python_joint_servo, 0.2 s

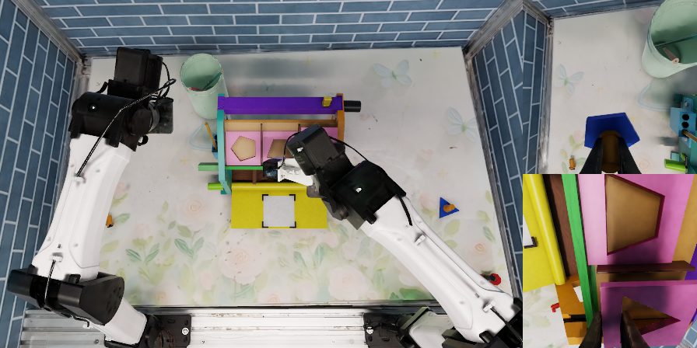R joints 39 100 92 -57 18 -55, 360 -89 202, 51 0 -86, 86 -2 51, 16. L joints -11 112 116 -69 -18 -8, 456 263 240, 45 22 -87, 5 -97 -22, 14. Camera 154 18 868, 26 2 -97, -1 -100 -2
right.servo_j([0.681, 1.746, 1.614, -1.000, 0.319, -0.968])
right.gripper.move(0.016)
left.servo_j([-0.198, 1.953, 2.021, -1.209, -0.314, -0.135])
left.gripper.move(0.014)

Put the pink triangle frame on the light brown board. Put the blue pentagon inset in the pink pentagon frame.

right.servo_j([0.675, 1.757, 1.615, -0.996, 0.311, -0.971])
right.gripper.move(0.000)
left.gripper.move(0.000)
